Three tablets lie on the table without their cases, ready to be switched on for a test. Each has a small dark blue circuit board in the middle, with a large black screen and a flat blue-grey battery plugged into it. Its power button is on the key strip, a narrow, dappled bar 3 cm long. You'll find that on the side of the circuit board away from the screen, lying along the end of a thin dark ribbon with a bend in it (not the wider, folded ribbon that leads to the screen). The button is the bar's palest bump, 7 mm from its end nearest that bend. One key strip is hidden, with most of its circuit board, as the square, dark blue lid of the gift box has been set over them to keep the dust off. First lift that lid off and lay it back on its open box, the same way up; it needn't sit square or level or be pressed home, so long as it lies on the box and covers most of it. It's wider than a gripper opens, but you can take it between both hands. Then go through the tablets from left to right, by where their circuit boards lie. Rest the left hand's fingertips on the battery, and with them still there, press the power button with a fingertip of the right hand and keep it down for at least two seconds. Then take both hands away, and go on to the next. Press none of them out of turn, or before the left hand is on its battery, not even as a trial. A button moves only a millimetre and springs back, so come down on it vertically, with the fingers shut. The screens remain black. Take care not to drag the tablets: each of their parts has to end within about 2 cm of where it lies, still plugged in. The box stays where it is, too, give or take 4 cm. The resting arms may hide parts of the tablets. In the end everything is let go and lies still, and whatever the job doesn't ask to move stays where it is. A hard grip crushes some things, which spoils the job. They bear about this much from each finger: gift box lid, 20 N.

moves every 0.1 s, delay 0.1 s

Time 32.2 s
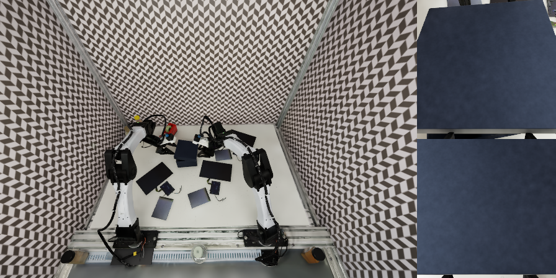C551 R479695380424565500507508599049 L445693383577564497490507401050

R467478504509494507500 L519476498497503485500
R466476506509494507500 L518477499498502485500
R468476503509494507500 L520477497498502485500
R470476499509494507500 L522478494497503485500
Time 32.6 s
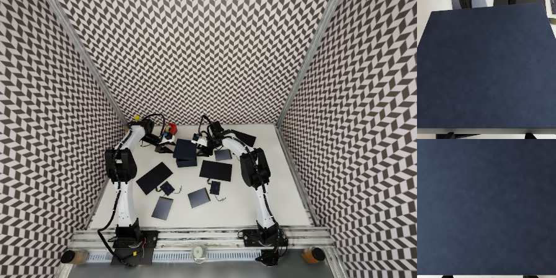C551 R478695382424565500507508599049 L444692385577564498491507401050

R472476498509494507500 L524478493497503485500
R472476498509494507500 L524478492497503485500
R472476498509494507500 L524477492497503486500
R472476498509494507500 L524478492497503486500
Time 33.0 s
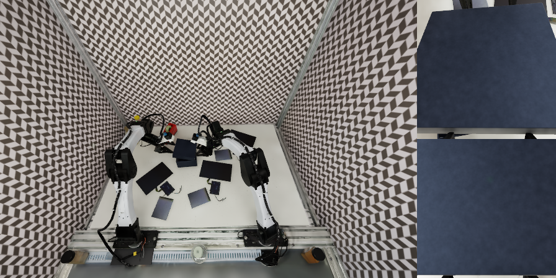C551 R478695382424565500507508599049 L444692385577563497491507401050

R472476498509494507500 L524477492497503486500
R472476498509494507500 L524478492497503486500
R470483500512493509500 L527487491497503484500
R467490503515493511500 L530497490497504482500
R469495504516493511500 L527504491496503482500
R470494507516493511500 L525505492496503483500
R472489508516494510500 L523502493496502484500
R474487508515494509500 L521501493496502485500
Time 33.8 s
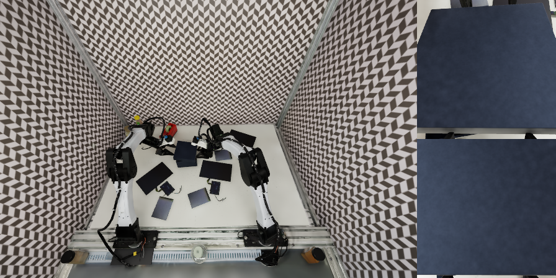C551 R477701383424565502507506600049 L444700386579562498491507401050

R478490506512495508500 L520498492496502487500
R481492506511496506500 L519496491495502488500
R490496507508498503500 L511494492496501491500
R499501510507500500500 L503497494496500494500
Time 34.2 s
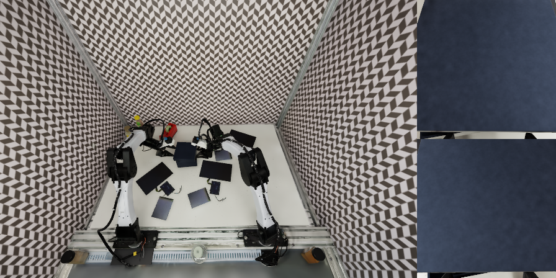C551 R477701383423564503507504600049 L443702386579561498492507401050

R506501506504500501500 L495500497497500498500
R512502503501500501500 L488503501499499501500
R523496501501501499500 L477497499498499502500
R531486500502501498500 L467488498
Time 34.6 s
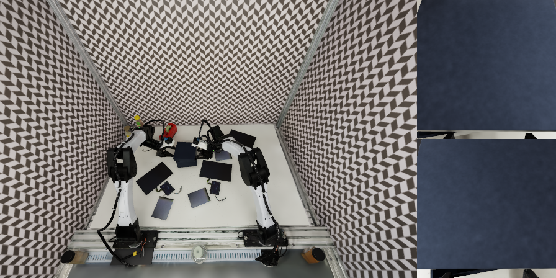C551 R479703382423564501506507600049 L442704386579562498492507401050

R538481492502502493500 L465484483498497502500
R539473483504502490500 L469485466496497502500
R535469479505502488500 L478486454495497502500
R532475475506503485500 L489479454499498502500
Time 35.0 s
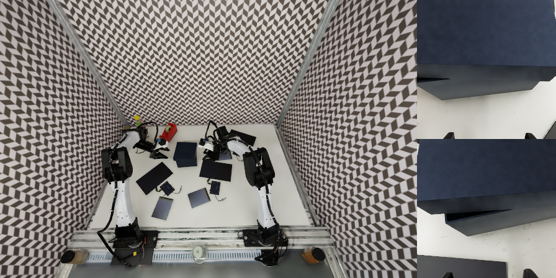C551 R489703378427568499510511599049 L432705382577563499496502400050

R529485471505504484500 L495478456503497503500
R529494467503504482500 L498483454502497503500
R518496465503504482500 L499489455502496503500
R508496466503504482500 L499492457501495503500
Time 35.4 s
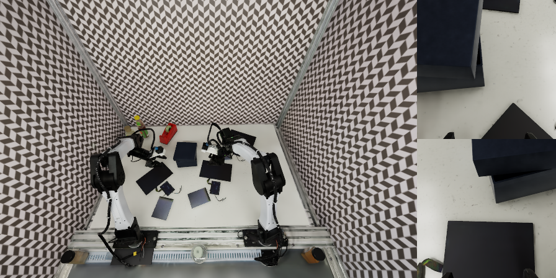C551 R497700365438578499513511598049 L432702364575566500498501400050

R502496465503505482500 L499494457500494503500
R493497470503506482500 L498493458500493503500
R487498476503508482500 L499493458499493503500
R481499480504509482500 L499495457499493503500
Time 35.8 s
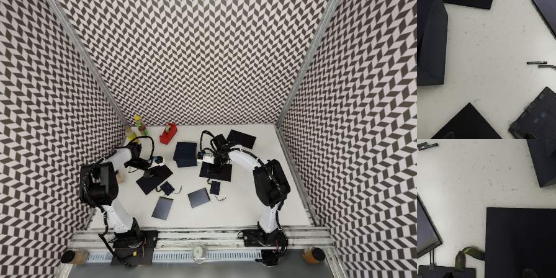C551 R493701351451587497514512598049 L432703350572569503503501400050

R478498485504509482500 L499496457498494502500
R475496491504510482500 L499497456498495501500
R471496497504510483500 L499498455498495501500
R470501497503511482500 L500499453498496501500
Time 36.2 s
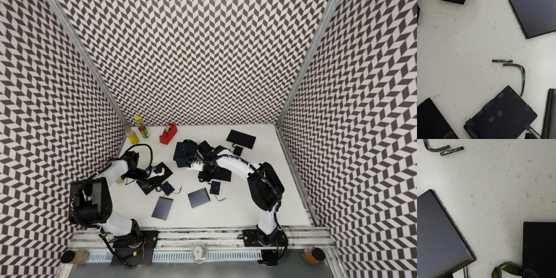C551 R482701343465594497519510598049 L433704336570571506508501400050

R472504494502510481500 L501498452
R472502494502510481500 L501499453
R472501495503510482500 L502501452497499499500
R474502494503509482500 L503502450496500498500
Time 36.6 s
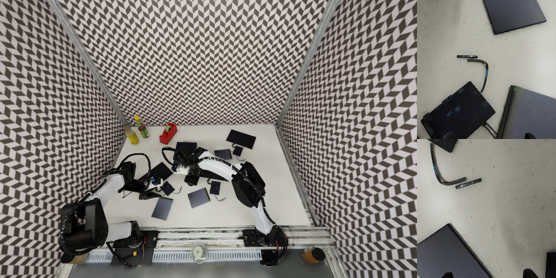C551 R469704338480598496525509597049 L433705322569572509510503401050

R478503494503509482500 L503502451496500498500
R488502496503507485500 L503501461497501498500
R496506499503506488500 L503505468497501498500
R502508501503505491500 L503509474496501498500
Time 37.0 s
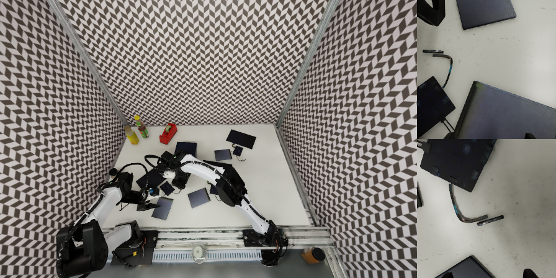C551 R460707334493600495530507595049 L433707312569572510511503401050

R500508504504504493500 L502511476496501498500
R497508505505502495500 L502509481497501499500
R495505505505501497500 L502506485
R495503506506501497500 L502505488
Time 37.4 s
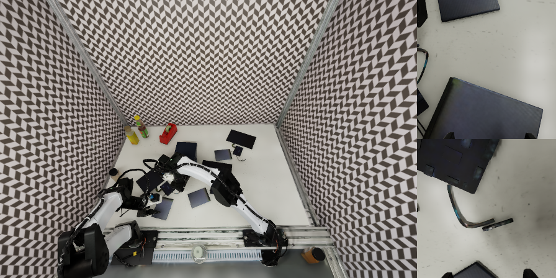C551 R459711333498600494533507594049 L434711307569572508511500401050

R495502507506501498500 L501504488
R495502507506501498500 L501505488
R495503507506500498500 L501505488
R495502507506500498500 L502503489
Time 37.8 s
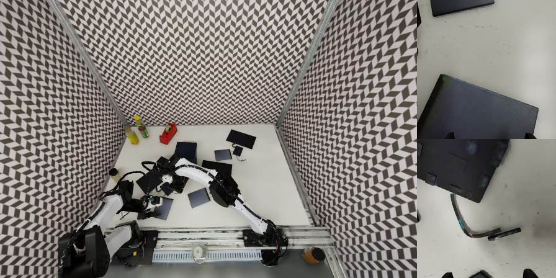C551 R458713332499600494534506594049 L434713305569572508511501401050

R497499508506500499500 L502500491
R499497508506500499500 L501498493
R500496509506500499500 L501498494
R500496509506500499500 L501498493
